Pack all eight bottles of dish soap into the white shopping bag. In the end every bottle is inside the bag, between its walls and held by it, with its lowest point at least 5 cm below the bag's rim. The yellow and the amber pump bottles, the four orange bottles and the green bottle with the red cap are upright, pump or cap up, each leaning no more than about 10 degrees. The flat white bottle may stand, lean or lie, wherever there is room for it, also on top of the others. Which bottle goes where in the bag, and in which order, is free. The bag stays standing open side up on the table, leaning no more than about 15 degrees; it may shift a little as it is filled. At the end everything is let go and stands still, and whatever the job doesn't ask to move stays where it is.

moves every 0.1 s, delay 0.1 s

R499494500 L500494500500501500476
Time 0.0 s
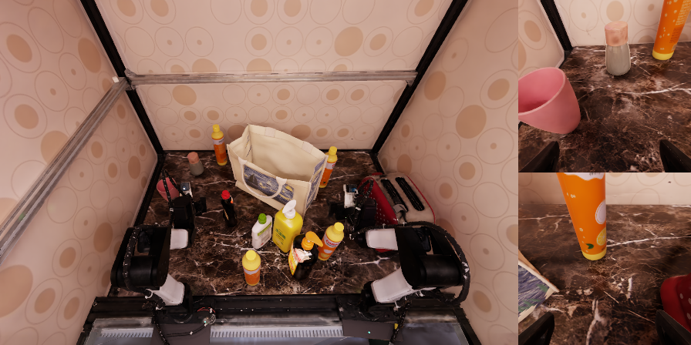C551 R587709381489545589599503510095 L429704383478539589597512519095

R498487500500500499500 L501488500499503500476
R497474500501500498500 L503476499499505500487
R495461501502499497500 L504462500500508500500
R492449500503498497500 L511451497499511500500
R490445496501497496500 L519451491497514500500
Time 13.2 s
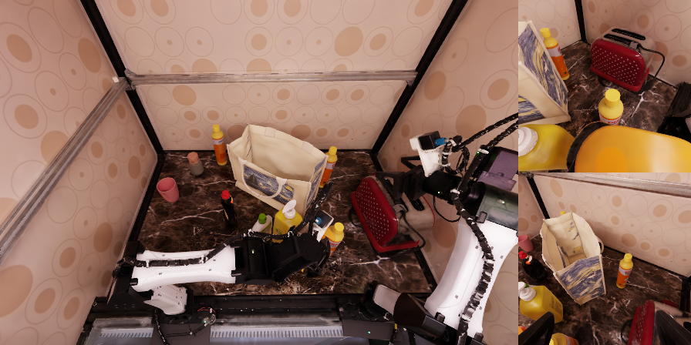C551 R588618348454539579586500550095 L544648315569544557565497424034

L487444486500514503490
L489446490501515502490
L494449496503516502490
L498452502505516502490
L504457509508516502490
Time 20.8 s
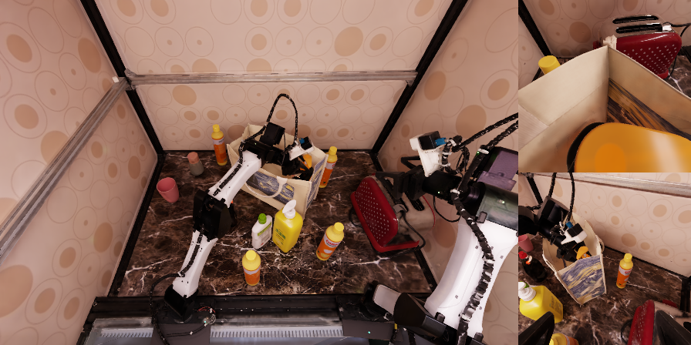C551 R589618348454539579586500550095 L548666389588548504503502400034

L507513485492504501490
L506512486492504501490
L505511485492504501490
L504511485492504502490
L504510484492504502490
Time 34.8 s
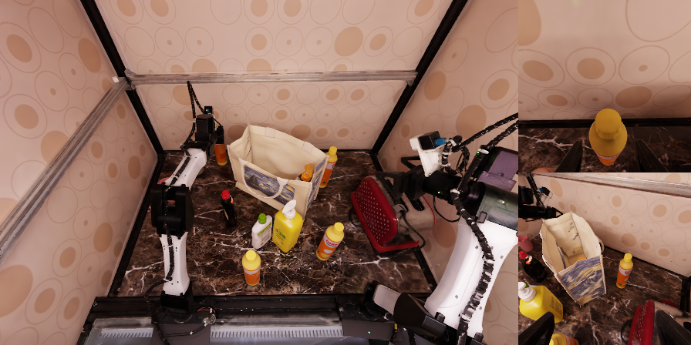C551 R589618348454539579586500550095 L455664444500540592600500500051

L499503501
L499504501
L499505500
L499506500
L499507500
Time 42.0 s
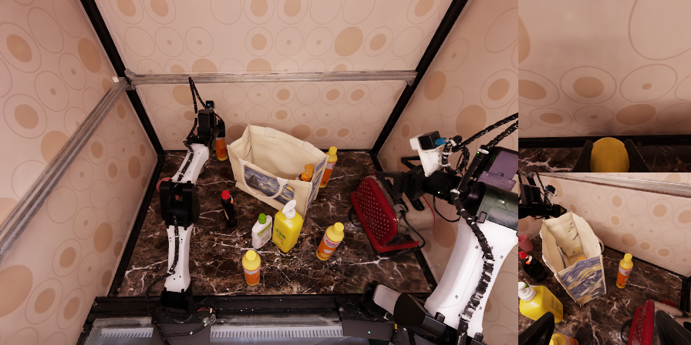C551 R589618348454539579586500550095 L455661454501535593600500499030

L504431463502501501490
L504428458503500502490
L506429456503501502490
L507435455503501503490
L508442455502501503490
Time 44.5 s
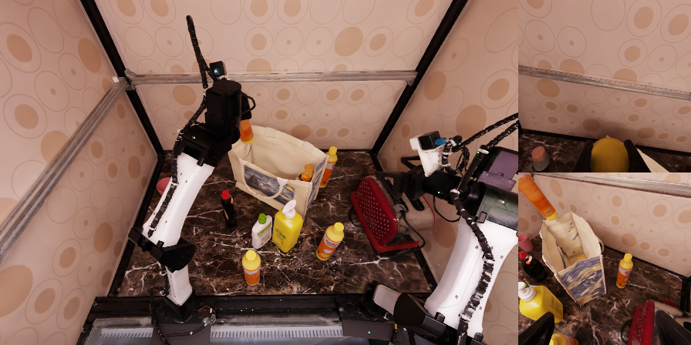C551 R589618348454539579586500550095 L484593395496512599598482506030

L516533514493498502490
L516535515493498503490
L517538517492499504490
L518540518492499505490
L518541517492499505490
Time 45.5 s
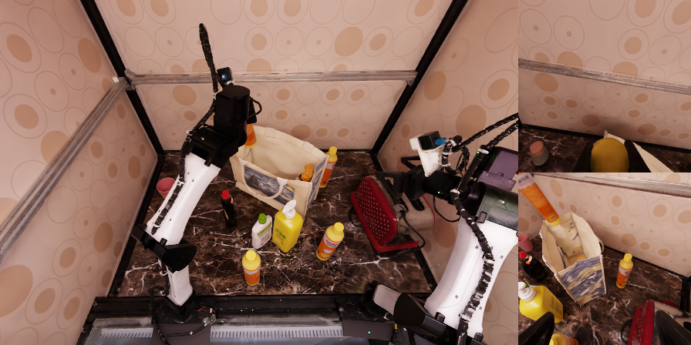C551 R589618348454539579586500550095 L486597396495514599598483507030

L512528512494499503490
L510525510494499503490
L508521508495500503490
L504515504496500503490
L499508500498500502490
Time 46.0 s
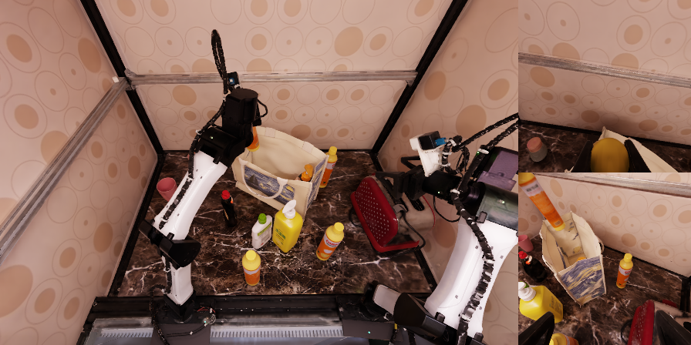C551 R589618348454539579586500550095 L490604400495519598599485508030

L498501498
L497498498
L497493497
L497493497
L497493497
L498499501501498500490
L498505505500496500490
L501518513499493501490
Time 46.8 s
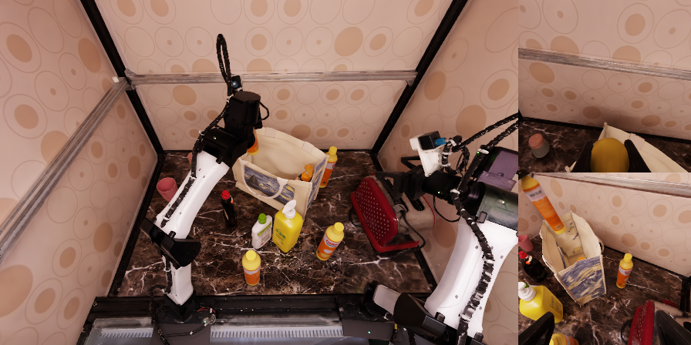C551 R589618348454539579586500550095 L490606400493521598599487509030

L505530520497492501490
L507531520497493501490
L512542524495494502490
L513548525494494503490
L511543523495494503490
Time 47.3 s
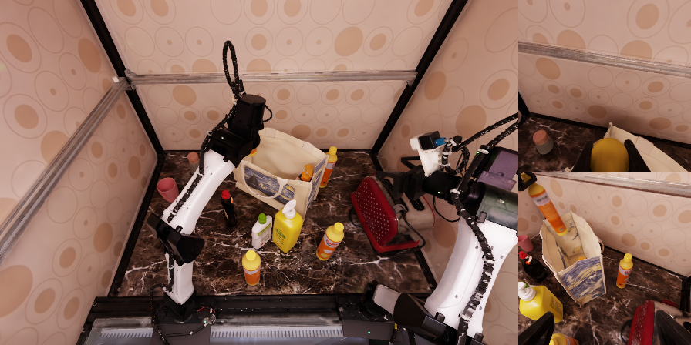C551 R589618348454539579586500550095 L490614405486523596598489517030

L510546524495494503490
L509547524496493503490
L508544521496493502490
L507546522496493502490
L505549523496492503490
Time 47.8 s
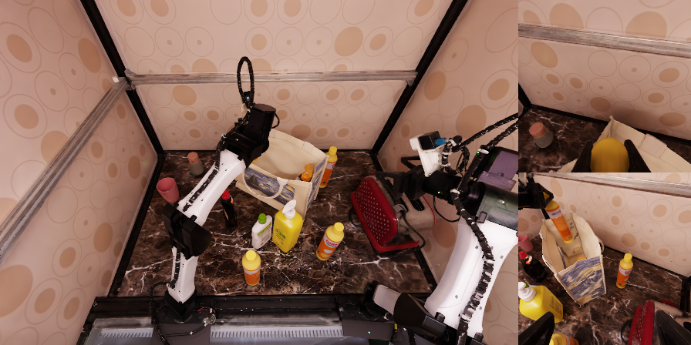C551 R589618348454539579586500550095 L493628413480528594597493523030

L503545520497493503490
L502548520496492503490
L501551521496492503490
L499546519496492503490
L499549519496492503490
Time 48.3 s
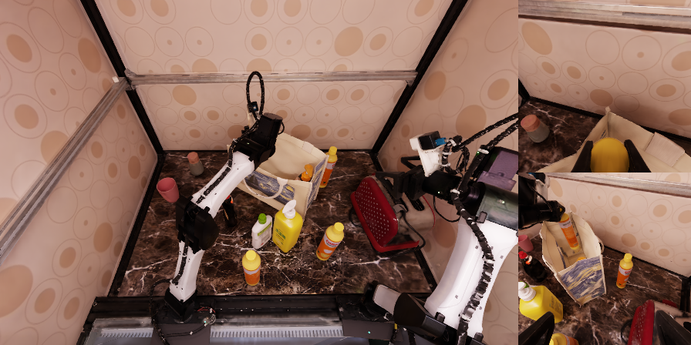C551 R589618348454539579586500550095 L497642419475530592596495528030

L498548517496492503490
L496544516497492502490
L494541514497493502490
L492536512497493502490
L491532510497493502490
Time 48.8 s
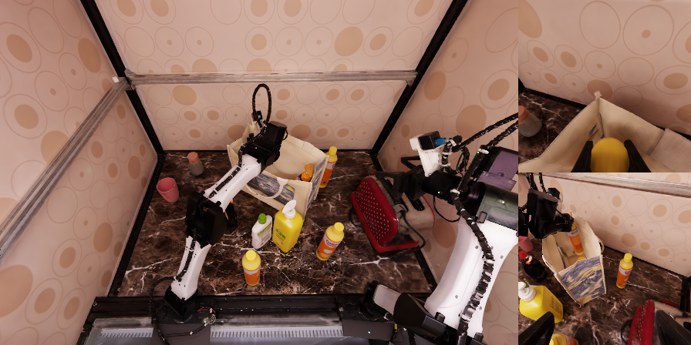C551 R589618348454539579586500550095 L499654424472533590595495531030

L490530509497493503490
L490526508497494503490
L490523507497495503490
L491521507497495503490
L491522507497495502490
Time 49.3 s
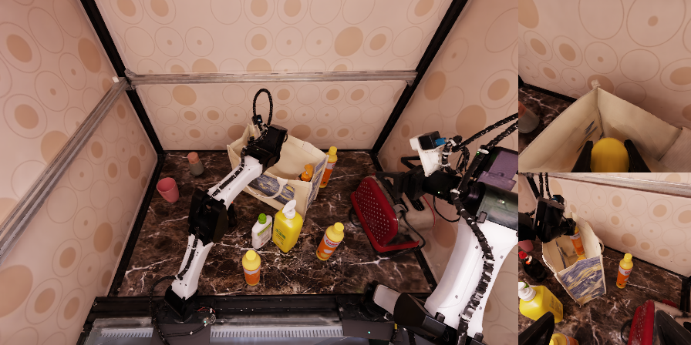C551 R589618348454539579586500550095 L499659425470534589594495533030

L492524508497495502490
L493522507498496502490
L493517506498496502490
L493513505499496502490
L492512504499496502490
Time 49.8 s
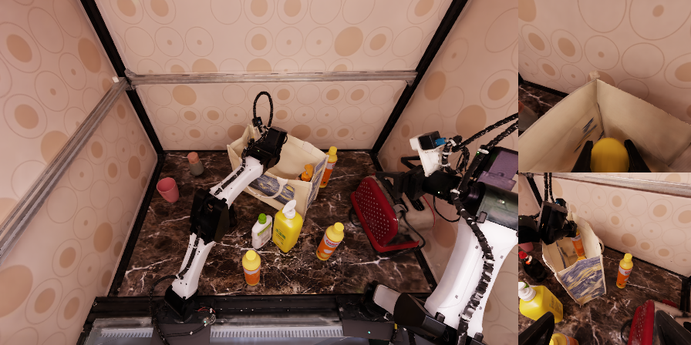C551 R589618348454539579586500550095 L499663427469535588594496534030

L492512504499496502490
L492513504498496502490
L492512504498496502490
L493511504498497502490
L494507502499498502490
L496500500
L498496499
L499497498
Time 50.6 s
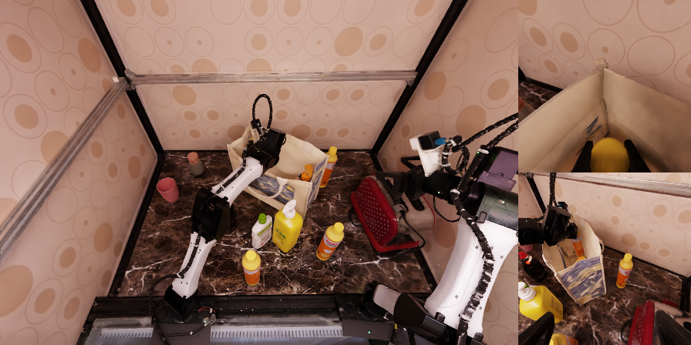C551 R589618348454539579586500550095 L497666428466536587593497537030

L500497498
L500497498
L500497498
R500500500500500500472 L500498499500500501518
R500500500500500500472 L501498499500500501518
R500500500500500500485 L501497499500500501516
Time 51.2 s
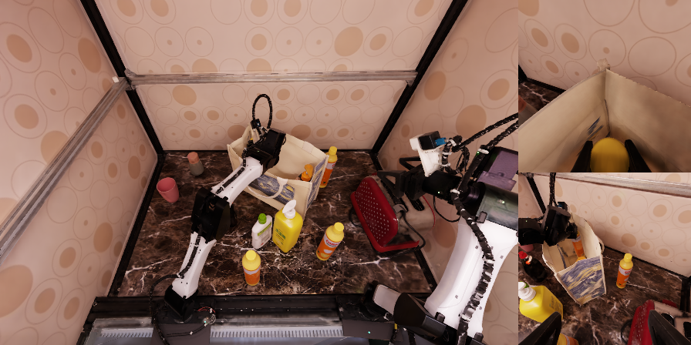C551 R589618348454539579586500550075 L497665428465535587592497538038

L500504499497501501500
L500510498495502501500
L500512498494503502500
L500512498494503502500
R500505506 L505512492493504502500
R500509512499499500500 L509511487491504503500
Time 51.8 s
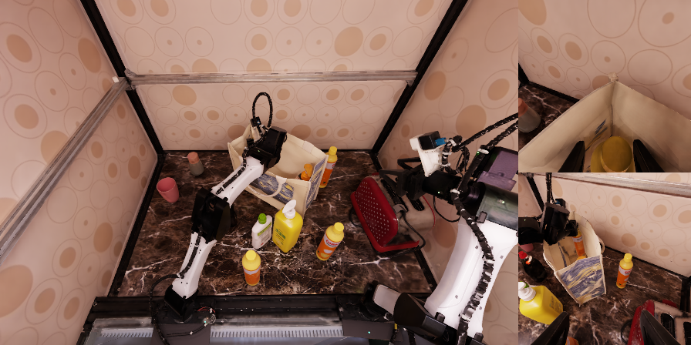C551 R589618348454539580586500550067 L497662428465532588592495539046

R501518523 L511502481491505503500
R503522532 L512494478492505503500
R505517527 L512494481494505502500
R506515530501503498500 L512487480495506501500
R505515533502503497500 L509484479495507501500
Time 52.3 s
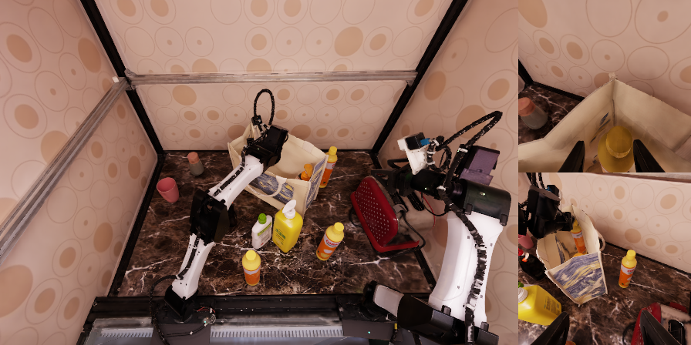C551 R588626356451542577585502552067 L497658424466535587593499537046

R503521537501502498500 L508483479494508502500
R505525541500503498500 L505479475494510502500
R506525543501503498500 L502478472493511503500
R505523542502503498500 L499480470492512504500
R504522542503503498500 L495486469490514505500
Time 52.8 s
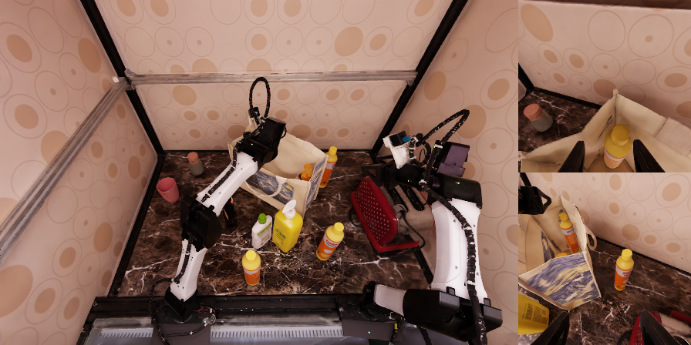C551 R588638370452545576585503553067 L495641415474535590596497529046

R502521542503503498500 L493495469489515505500
R501521542503503498500 L491501470488516506500
R500521543503503498500 L488504470489516505500
R499522543502503498500 L484504471490517505500
R498522543502503498500 L484505471490517504500
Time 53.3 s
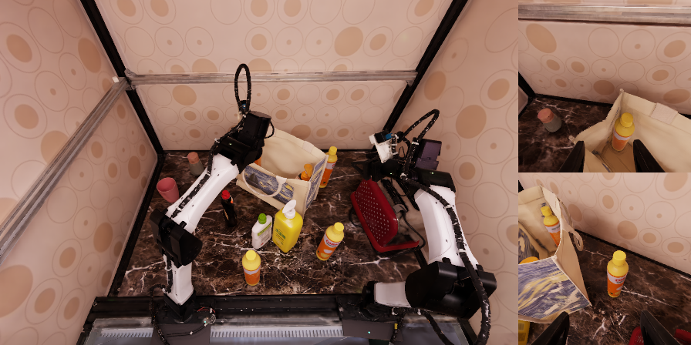C551 R588647383453546575585502552067 L489631403486538591599499516046

R496521542502503499500 L485504471491518503500
R494521541502502499500 L486506472491518503500
R492520540502502499500 L486510472491518504500
R491516536502502499500 L487512472491519504500
R491511533503502499500 L487514471491519503500
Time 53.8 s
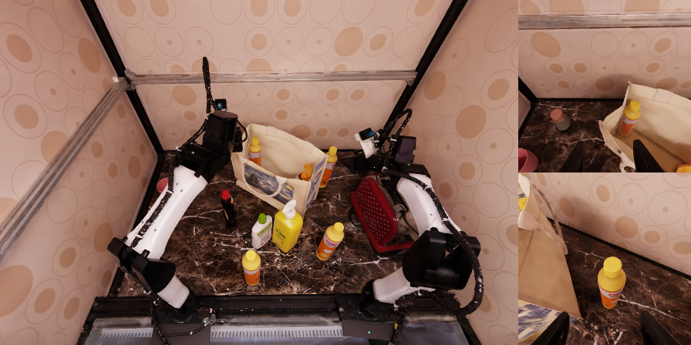C551 R584660398453549574585503552067 L475622389502539592600499498046

R492504530504502499500 L487514471491519503500
R493498526505502499500 L487514470492519503500
R494496523505502499500 L488515470492520502500
R495495519505502499500 L490517472492520502500
R498494515504502500500 L491517472492520502500
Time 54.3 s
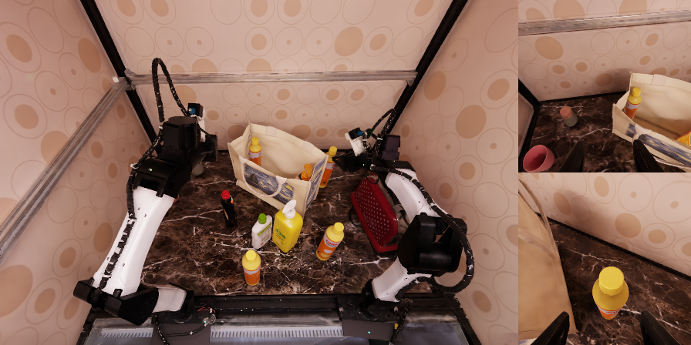C551 R581665405454549574585502552067 L462617375514539591599500484046

R499493512504502500500 L492517471492521502500
R500492509503502500500 L495519474491520501500
R500492509503502500500 L495519472492520501500
R499492508503501500500 L495519471492521500500
R499493508503501500500 L498519476492519499500
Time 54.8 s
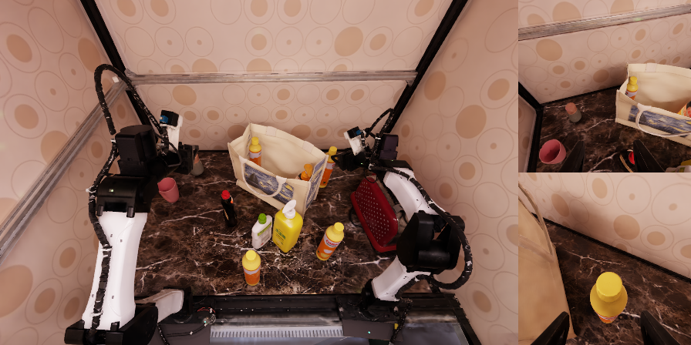C551 R581665407454548575586502551067 L451614363525539589596503472046

R499495506 L500517476493519499500
R500497504 L502515478494518498500
R500498502 L501512479495517497500
L505509484496515497500
L508508486497515497500
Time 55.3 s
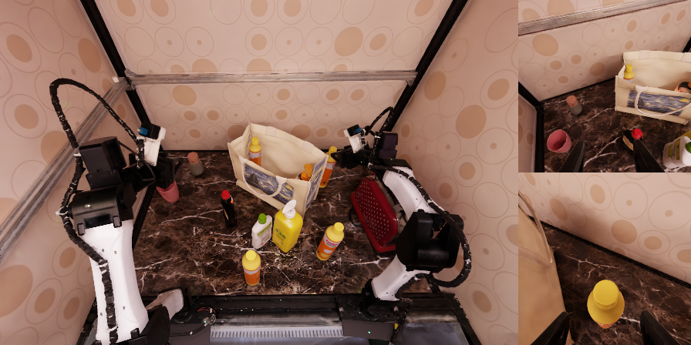C551 R581663408455547576586501551067 L445616355532541586593504463046

L508509488497513496500
L505509489496511496500
L505508491496511496500
L506508493497510496500
L506509497496509495500
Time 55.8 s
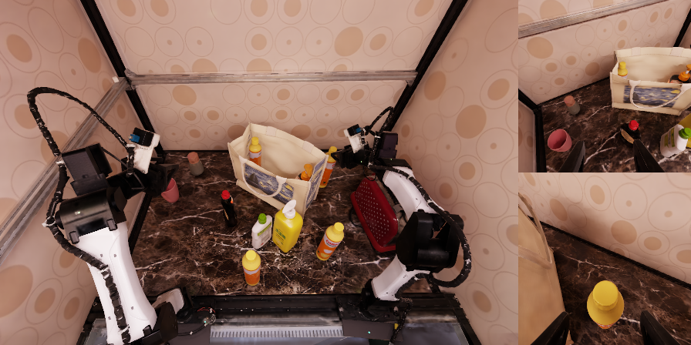C551 R581663408455547576586500551067 L443615349537540584590507457046

L505510498496509495500
L504509497496508494500
L503508497496508494500
L504508499496507494500
L505508501496507494500
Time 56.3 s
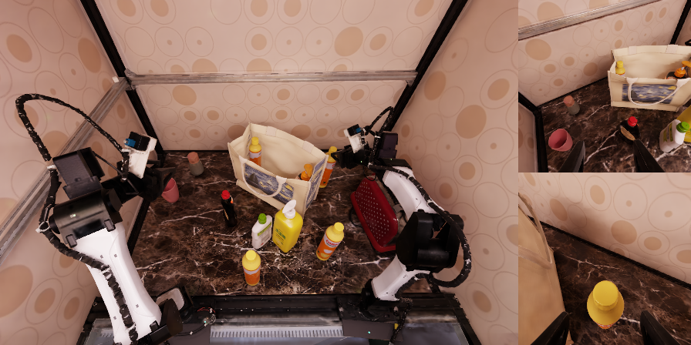C551 R581663408455547576586500551067 L442615346539539583589508454046

L506509504495506494500
L505509505495506493500
L504509505495505493500
L504509505495505493500
L503507504496504495500
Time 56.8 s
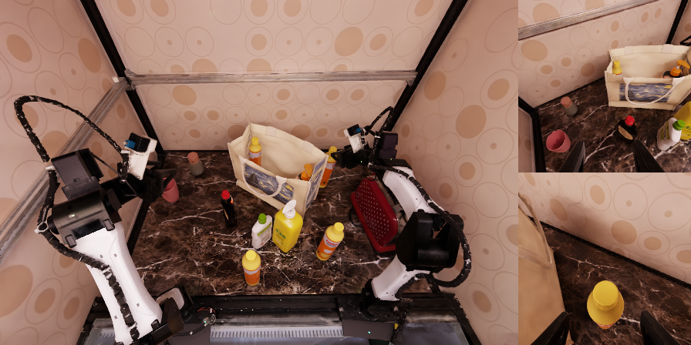C551 R581663408455547576586500551067 L443615346543539581587505451046

L502505503497503496500
L502503501
L502500499
hold
hold
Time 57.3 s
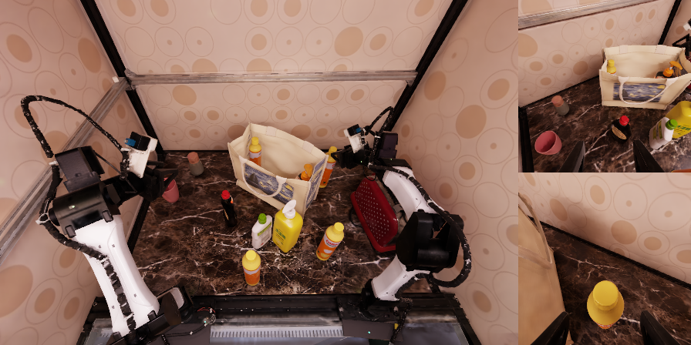C551 R581663408455547576586500551067 L444617347547540579586500449046

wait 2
R498505504
R495509509
R493512513
R494510515
R496505514
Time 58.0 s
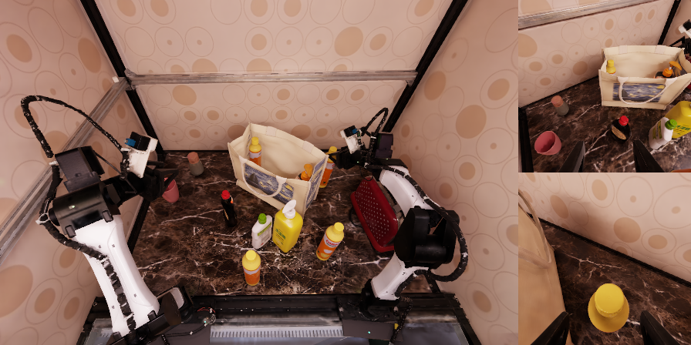C551 R578668411454548574585502552067 L444617347547540579586500449046

R498501512502502499500
R499499510503502499500
R499499510502502500500
R499501510
R499502511
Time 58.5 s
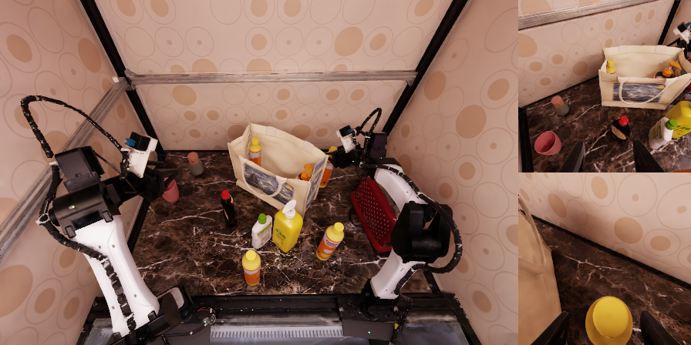C551 R577669414454548575586501552067 L444617347547540579586500449046

R499502509
R501500506
R502498504
R502497504
R502497503
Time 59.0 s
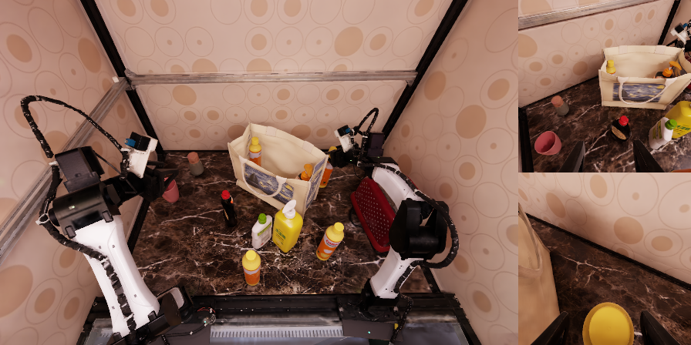C551 R576670415454548575586501552067 L444617347547540579586500449046

R502497503
R502498503
R501499502
hold
hold
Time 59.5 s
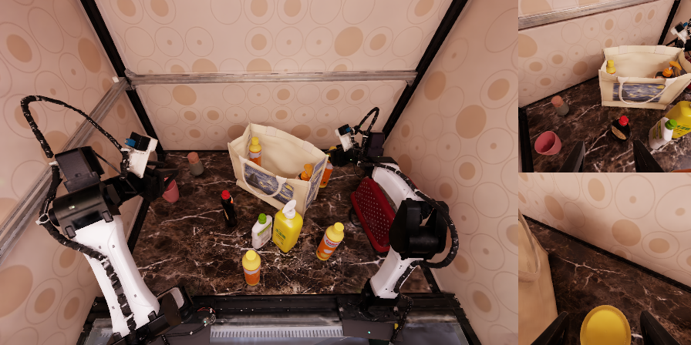C551 R576669416455547576586500551067 L444617347547540579586500449046

hold
hold
R500501499500500500460
R500501499500500500460
R500501499500500500460
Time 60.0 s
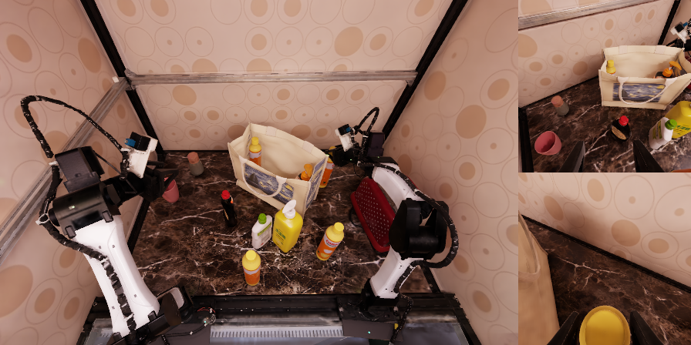C551 R576669417455547576586500550030 L444617347547540579586500449046

R500501499500500500470
R500501499500500500471
R500501499500500500471
R500501499500500500471
R499491502503499500490
R498482505507498501490
R498482505507498501490
R498482505507498501490
R498482505507498501490
R498482505507498501490
R498482505507498501490
R498482505507498501490
R498483505507498501490
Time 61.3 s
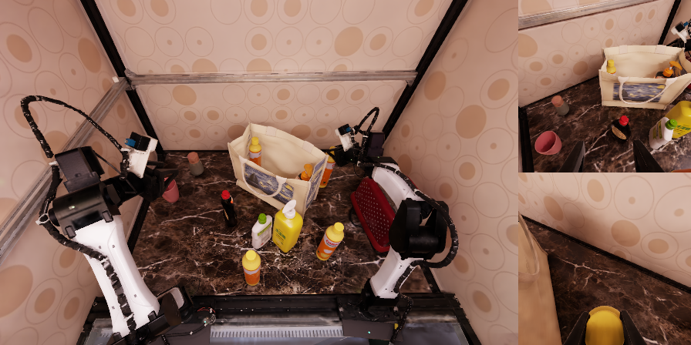C551 R576669417455547576586500550030 L444617347547540579586500449047

R498483504506498501490
R498483504506499500490
R499483503506499500490
R499484503505499500490
R499484503505499500490
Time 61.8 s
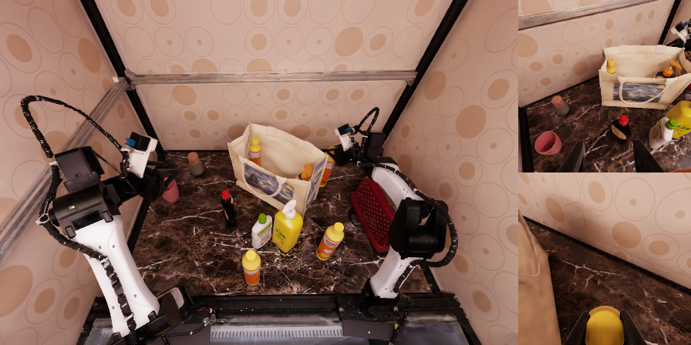C551 R576669417454546576586500551030 L444617347547540579586500449047

R499485503505500500490
R500489502504500500490
R501493501
R500496499
R500497499
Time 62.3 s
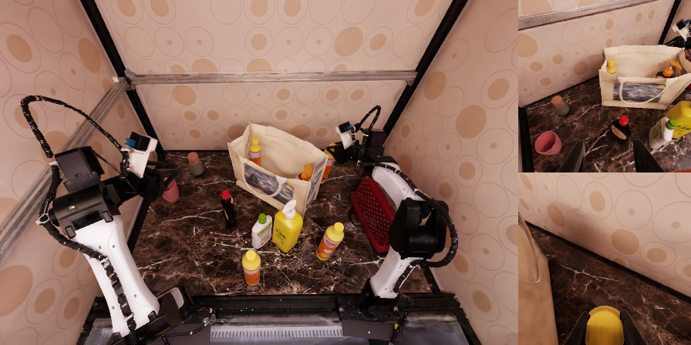C551 R576666418454543578586498552030 L444617347547540579586500449047

R500497499
R503487496500502500490
R505477493500503501490
R506460487500504501490
R507448481501506501490
R506435473503507500490
R506427469505508499490
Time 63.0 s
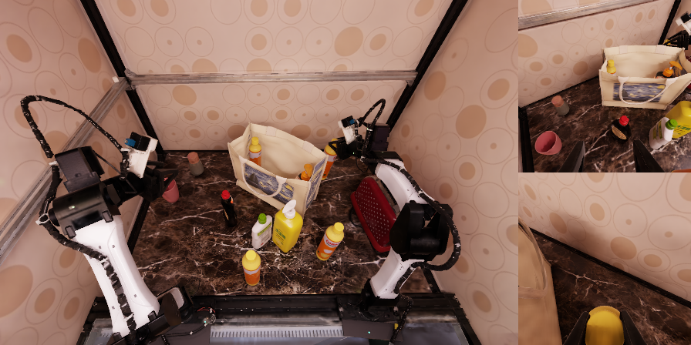C551 R576654416455540580587498550030 L444617347547540579586500449047

R506426468505509498490
R504430469505510498490
R502436470505510498490
R500442471504509498490
R500443472505509498490
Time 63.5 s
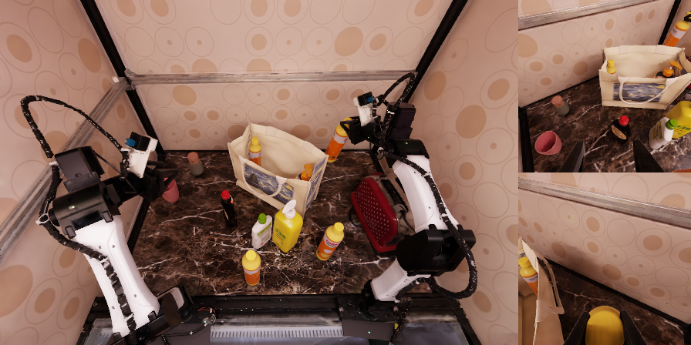C551 R576622407462528588590490543030 L444617347547540579586500449047

R500441472506510498490
R497440471508510498490
R495438471509509498490
R488441471510508500490
R484446474509507503490
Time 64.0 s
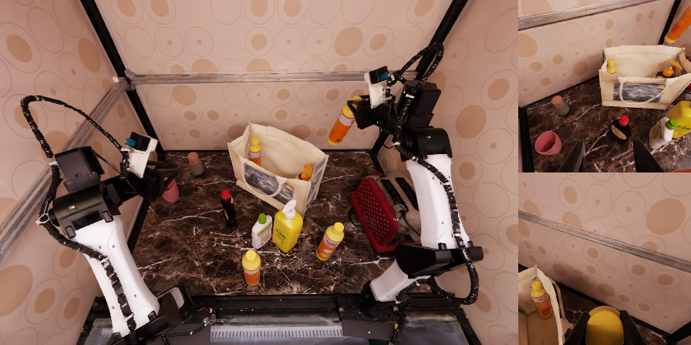C551 R571593395466514593592483536030 L444617347547540579586500449047

R477468484504505505490
R473489494499503506490
R471504502495502506490
R482515511493504503490
R480517512493503503490
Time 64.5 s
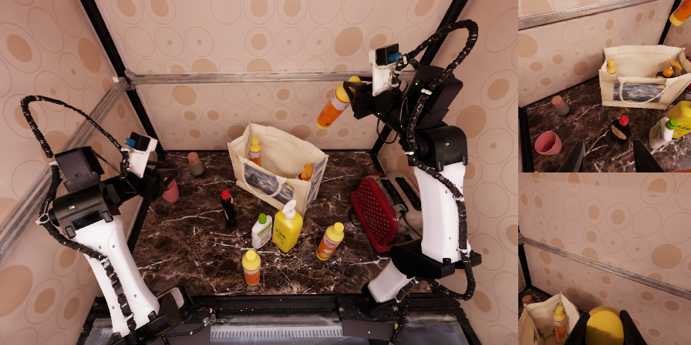C551 R558578384460502592591486540030 L444617347547540579586500449047

R475514510494502504490
R467510506495500505490
R463517509495498504490
R466525514494498503490
R469534519492499501490
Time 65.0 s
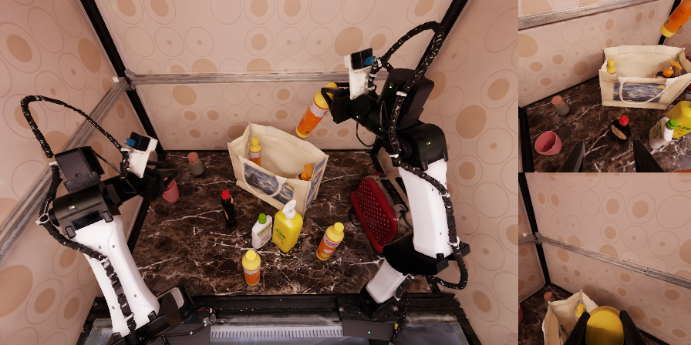C551 R542583383452508587587494549030 L444617347547540579586500449047

R482525518495501501490
R485519517497502501490
R486518518498502500490
R485520519499502500490
R484522519498502500490
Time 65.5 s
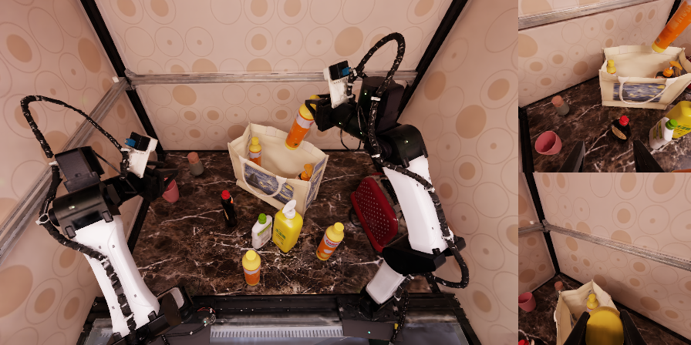C551 R536592385449516584585497552030 L444617347547540579586500449047

R487520518
R491515515499503500490
R493511514500503500490
R494511514500503500490
R493513514
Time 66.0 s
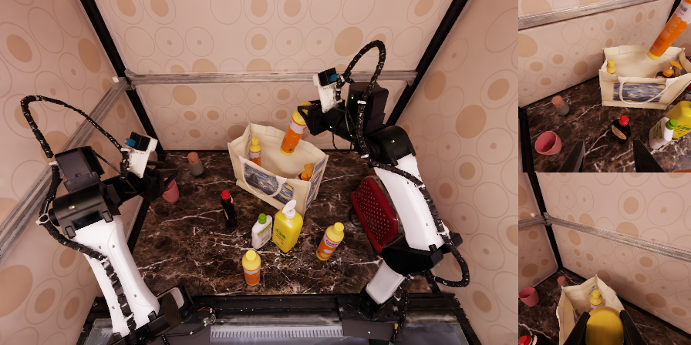C551 R533597387448519583584498554030 L444617347547540579586500449047

R492515515499503499490
R492516514498502499490
R493514512499503499490
R495511511499503499490
R496511511499503499490
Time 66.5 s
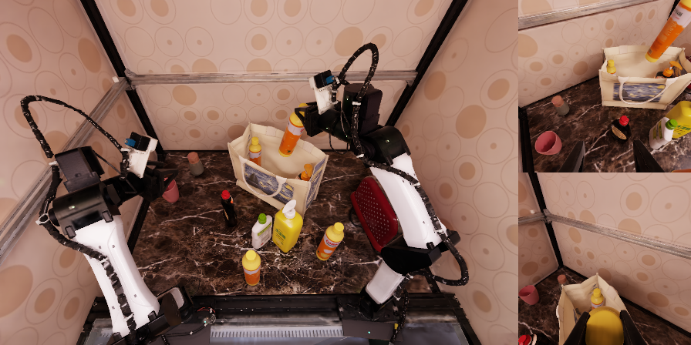C551 R531600388447521582584498555030 L444617347547540579586500449047

R497509511500503500490
R497509511500503500490
R497510511500503500490
R497509511500503500490
R498506509500503500490
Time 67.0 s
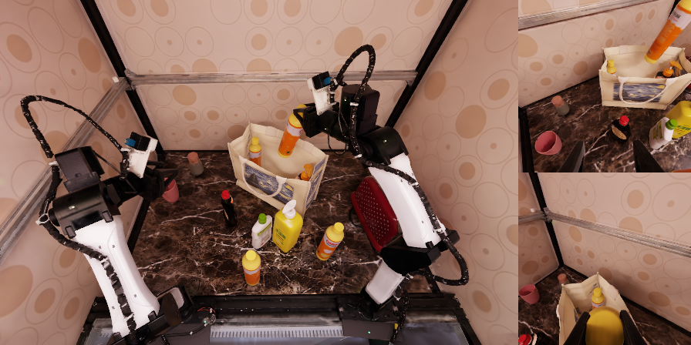C551 R530602389447522582584498555030 L444617347547540579586500449047

R499501506
R500499505
R501499503
hold
hold
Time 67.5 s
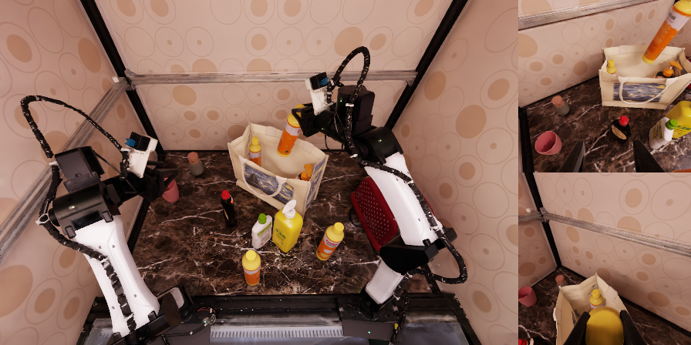C551 R530602391449521583585498553030 L443617347547540579586500449047

hold
hold
R496504503
R491505506501499501490
R484515511500497500490
R478525514498496500490
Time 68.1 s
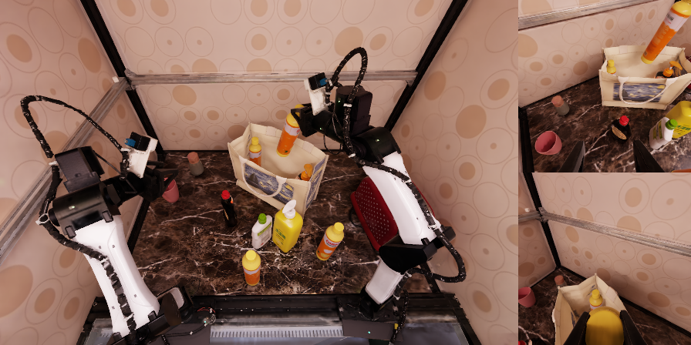C551 R529604392449521583585498553030 L443617347547540579586500449047

R481522511498497499490
R480525511497496499490
R478525511497496499490
R480521510498496500490
R476525511498495500490
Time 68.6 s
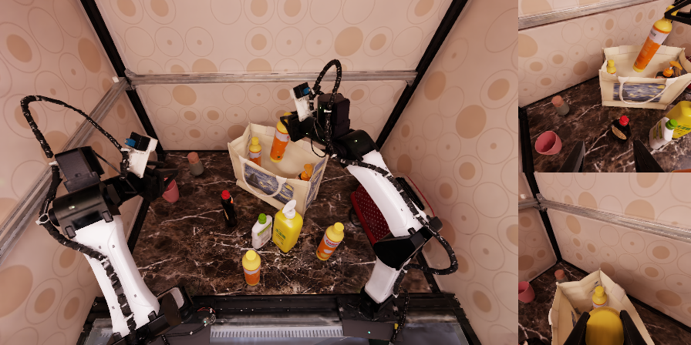C551 R522614398447526581584498555030 L443617347547540579586500449047

R474529512497494500490
R476526510497494500490
R475527511497494500490
R474528511497494500490
R477524509498494500490
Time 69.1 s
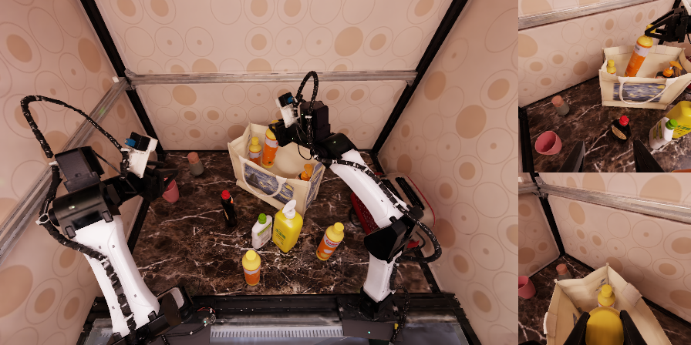C551 R513628404444531577581500559030 L443617347547540579586500449047

R475526509497494500490
R475528509497494500490
R477525508498494500490
R476526508498494500490
R476526508498493500490
